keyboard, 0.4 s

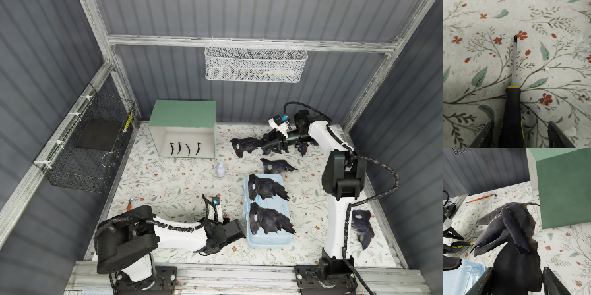R 179 687 569, -95 31 -2, 5 22 97, 46. L -13 847 306, 4 75 66, 100 -3 -2, 50. Camera 877, 1 78 62, 100 -1 0

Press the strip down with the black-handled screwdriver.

R> x11 L> a1 f1 x9
